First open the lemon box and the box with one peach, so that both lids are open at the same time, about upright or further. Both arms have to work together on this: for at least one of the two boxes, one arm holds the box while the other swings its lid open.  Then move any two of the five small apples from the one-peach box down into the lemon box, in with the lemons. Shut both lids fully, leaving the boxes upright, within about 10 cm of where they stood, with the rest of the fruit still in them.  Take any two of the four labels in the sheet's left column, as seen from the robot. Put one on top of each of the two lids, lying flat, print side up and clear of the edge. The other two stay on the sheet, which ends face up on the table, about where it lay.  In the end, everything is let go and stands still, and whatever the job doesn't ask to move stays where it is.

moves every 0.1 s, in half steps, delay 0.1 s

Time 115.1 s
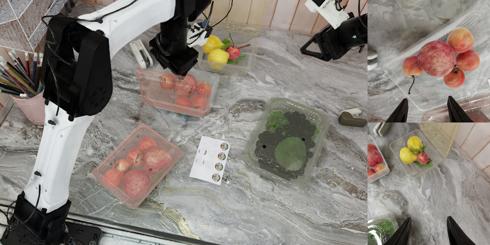C557 R576633391453575547572501570049 L492655386497599510563510423051

L476510544522604518500
L488506541520574510500
L495508538519546502500
L501512535516524499500
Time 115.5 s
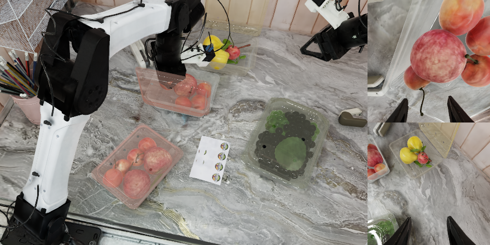C557 R576633391453575547572501570049 L489662389494599514522515404051

L500518529514512497500
L497514527512506498500
L497516525510504498500
L495516525510502498500
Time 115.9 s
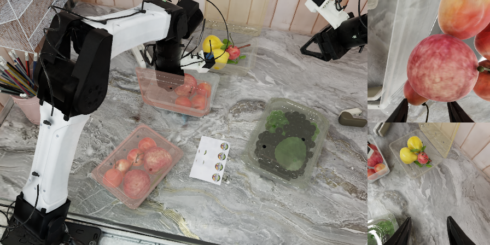C557 R576633391453575547572501570049 L489667390496598518515518403051

L494522524508500498500
L494528522
L493532518
L493530514
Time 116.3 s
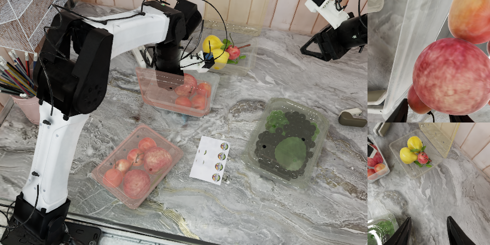C557 R576633391453575547572501570049 L490669393497598521515521403051

L492526512
L494518509
L494514509
L494512509
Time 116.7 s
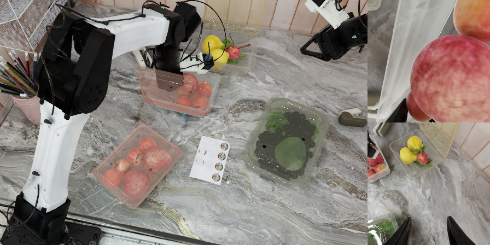C557 R576633391453575547572501570049 L489671393497598522515522404051

L493512507
L495512505
L497506505
L498502502
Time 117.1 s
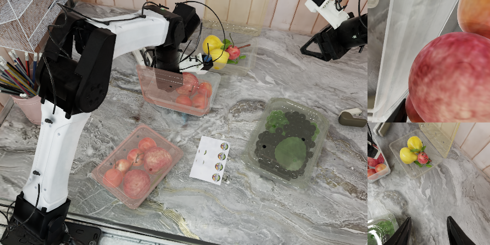C557 R576633391453575547572501570049 L489672394497598522515522404051

hold
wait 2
L498500500500500502495
L498500500500500500495
L500500500498500500494
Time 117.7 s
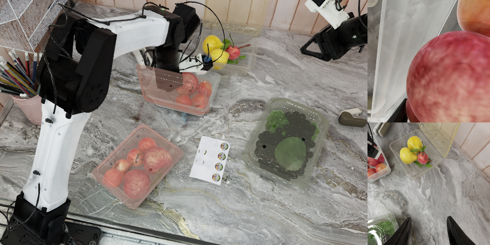C557 R576633391453575547572501570049 L489673394496598522515522404048

L500500500498500500494
L500500500498500500494
L500500500500500500494
L500500500500500500495
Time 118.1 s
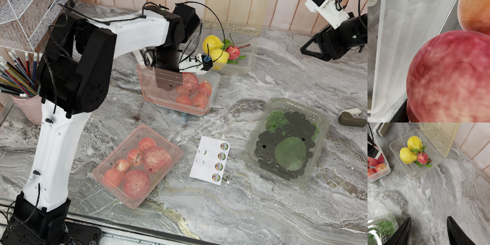C557 R576633391453575547572501570049 L489673394496598522515522404044

L500500500500500500495
L501482496500500500507
L502464491
L504446489
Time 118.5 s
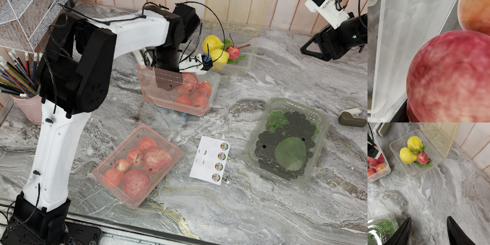C557 R576633391453575547572501570049 L489673394496598521514522403043

L506430491
L510406500
L512384508
L515372515505500497500
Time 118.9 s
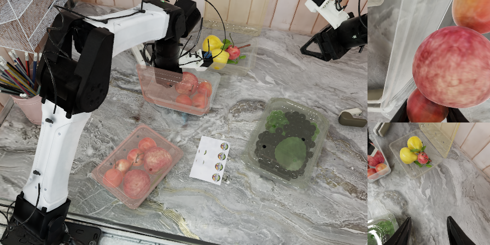C557 R576633391453575547572501570049 L489666394495598520514521403043

L515380511
L536416505497494486500
L557452499493486475500
L586486493492476461500
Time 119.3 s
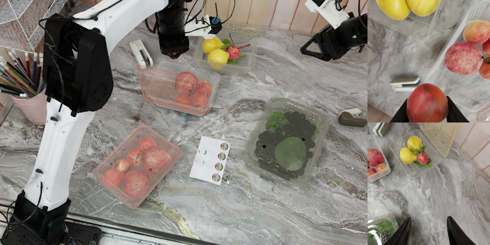C557 R576633391453575547572501570049 L493647401501596527517527405043

L614498498496470448500
L635498502500466437500
L655490512506466429500
L659490521508464427500
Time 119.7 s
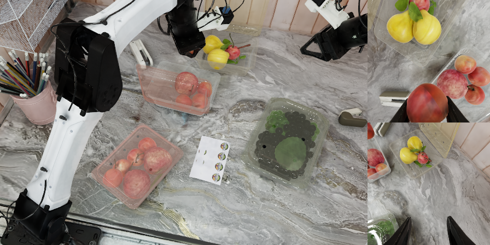C557 R576633391453575547572501570049 L506648402516595527535520408043

L658488526507464425500
L659484531509462425500
L659484531511462422500
L619482525509472441500
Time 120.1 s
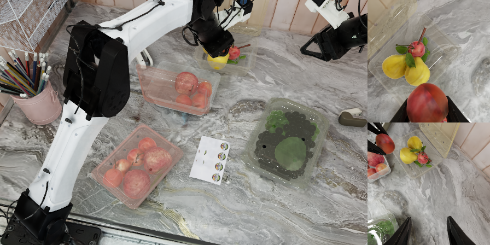C557 R576633391453575547572501570049 L526650405538586535555509417043

L579476517508484458500
L546470515507492472500
L529470511506496480500
L522476506505498487500
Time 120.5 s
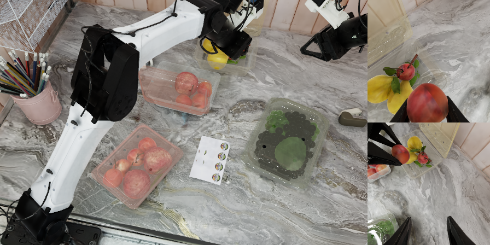C557 R576633391453575547572501570049 L536650406548578541564501423043

L517478503504500489500
L515482501504500491500
L512486498503502493500
L505488497
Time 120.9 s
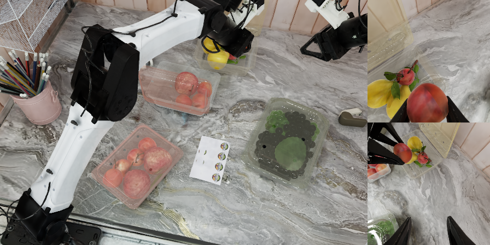C557 R576633391453575547572501570049 L538649407550575542564500423043

L504484497
L502484498
L500484498
L498486500
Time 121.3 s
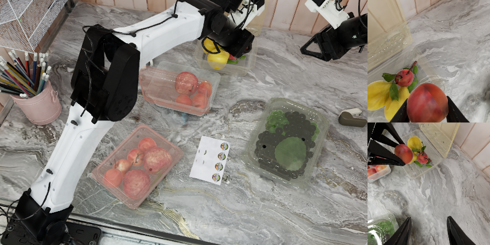C557 R576633391453575547572501570049 L538649407551575542564499423043

L498486500
L498486498
L500486498
L500488498
L500490500
L498496500
hold
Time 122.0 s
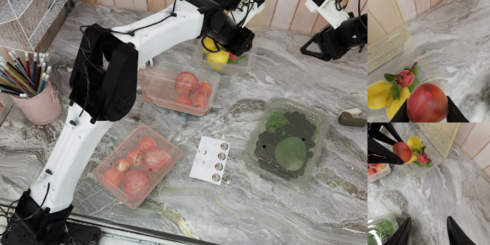C557 R576633391453575547572501570049 L538648407552574542564499423043

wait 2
L502522512
L505544524
L508562531
L512580538
L509592537
L504592532
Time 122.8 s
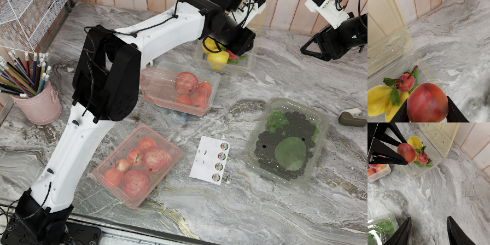C557 R576633391453575547572501570049 L540650409553573543564499423043

L503580524
L506570521
L506570521
L504582520
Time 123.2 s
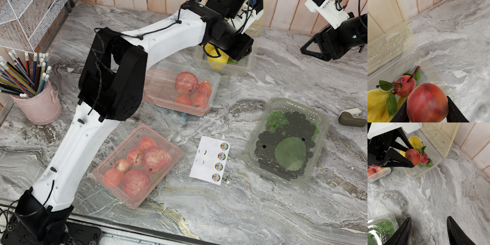C557 R576633391453575547572501570049 L540656412553573543564499423043

L499580515495500505500
L496572513495500505500
L498558511
L498550511
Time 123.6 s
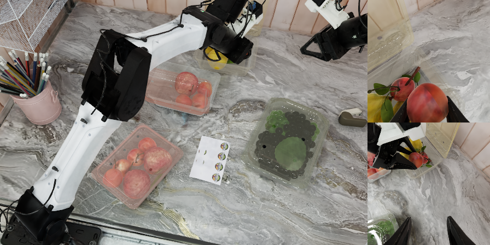C557 R576633391453575547572501570049 L540660413553573543564499423043

L498548509
L498548509
L498544509
L499530506
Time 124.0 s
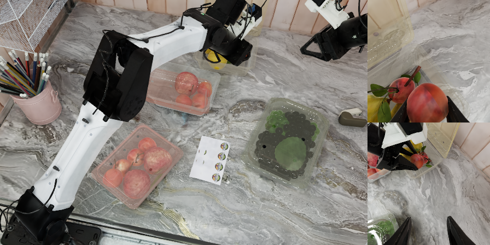C557 R576633391453575547572501570049 L540664413552574542564499423043

L501508504
L498504500
L498504498
hold
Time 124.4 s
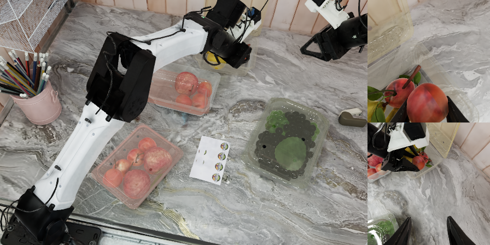C557 R576633391453575547572501570049 L541666414552574542563499423043

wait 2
L498504498
hold
L498504498
L498504498
hold
L498504498500498500514
L498504498500500500511
L498504498498500502506
L495502497
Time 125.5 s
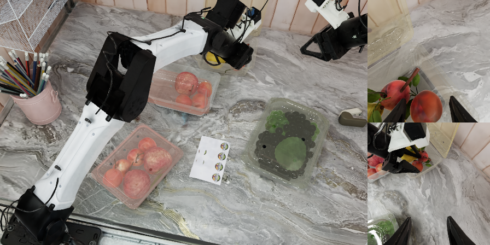C557 R576633391453575547572501570049 L541666414553573543563499423055

L495502495
L497502495
L495484493
L490464492
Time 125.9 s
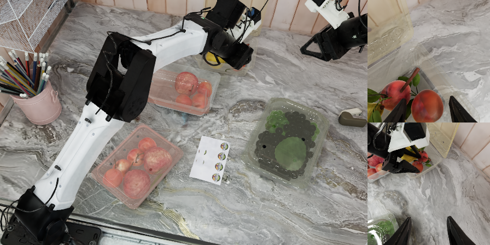C557 R576633391453575547572501570049 L541666414552574542563499423055

L490448492
L490430492
L483400487
L479372486507498495500
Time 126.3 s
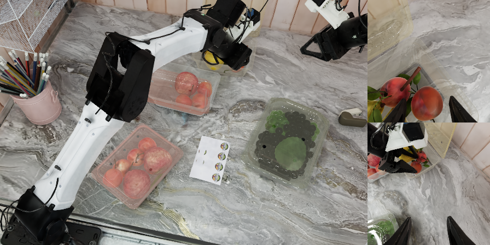C557 R576633391453575547572501570049 L539666412550578539563498423055

L473340479511498492500
L468326474512500489500
R480490524500528529490 L454334454517506482487
R461478549500558559490 L441352438522512477487
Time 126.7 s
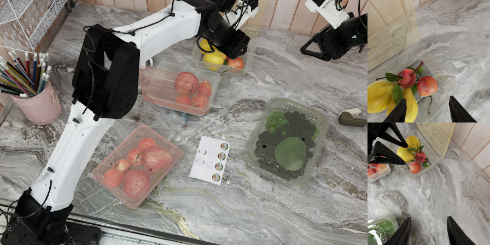C557 R576633392453574548572502569047 L534650408550577540564498423052

R443464571498580584483 L432368424529518470480
R430446587503592599489 L441358430539522460486
R429428602511598604484 L447356431546526452478
R436420607511604608489 L451356428549528449485
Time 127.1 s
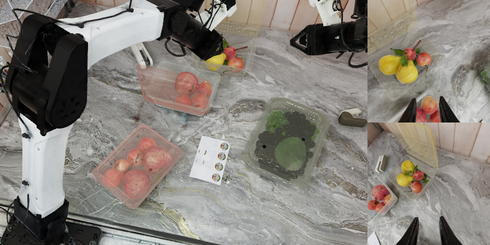C557 R568635397451562562587532537027 L518640394556573539560496420026

R451418612512604604485 L453378430546530452488
R461422614514602601491 L453398430542528455495
R470442614513582587495 L453424430538528458495
R476474615509564574500 L451442426535528460500
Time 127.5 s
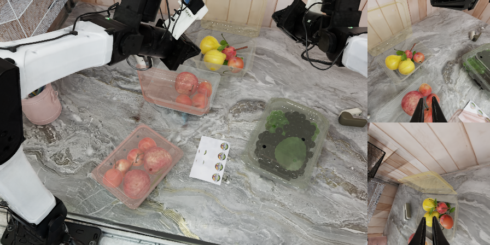C557 R556625409461540583572569501009 L506631382571557542553496415009

R481496618506550560500 L448448425535528462492
R482502612507542554500 L448446423535528462494
R476502605508536549500 L473444444533524469500
R471506602507534547500 L498444468528520478500
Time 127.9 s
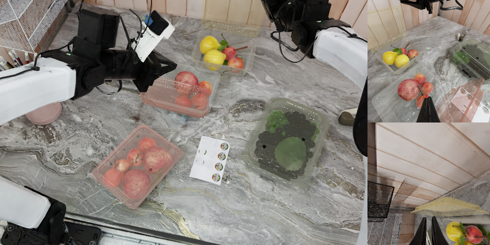C557 R550624426471528592548587488008 L494631370581543540547495412000

R469512598505532546492 L516446487526516485500
R468522596503532544492 L515456491520512490500
R482534565498524531500 L513462491516510491500
R496544533493518518500 L511464492517510493500
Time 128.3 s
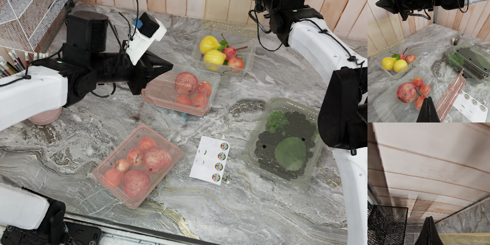C557 R543620442478515597524597491000 L493628369585537538542497409000

R508552511489512508500 L509468494515506493500
R510540510495510503500 L505476495511504496500
R508534511496508503500 L504486497505502497500
R508534511498508500500 L502498498
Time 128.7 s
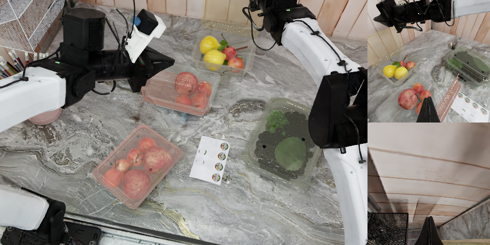C557 R543622442481518597521597487000 L494624368587532538540502408000

R506530509 L502504498
R504522507 L500506498
R501508504 L500506500
R498492502 L500504500
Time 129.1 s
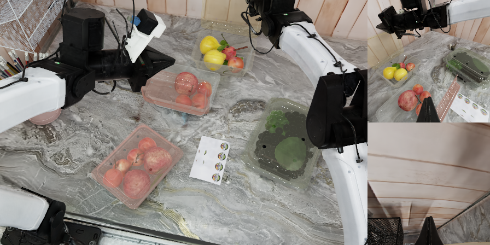C557 R544627443484520597521596483000 L494624368587531538539502408000

R496486501
R496488499
R496492499
R496496499
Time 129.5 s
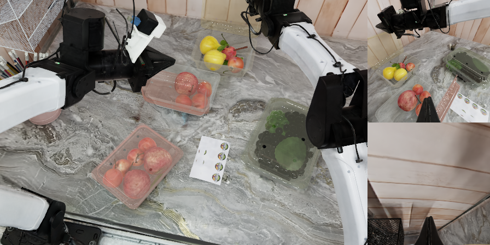C557 R544626444484519597520597485000 L494624368587531538539502408000

R496498499
hold
hold
hold
hold
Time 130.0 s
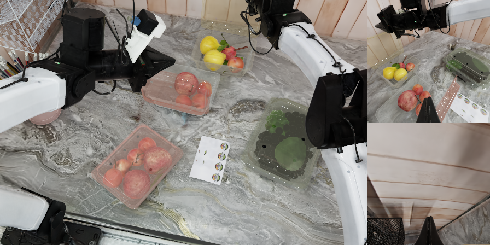C557 R543626444484518597520597485000 L494624368587531538539502408000

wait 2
R500508498498498500500 L500512500
R499516496496498499500 L500522498
R497524496 L500530498
R495532495494498499500 L500530500
R495534495494498499500 L501526504
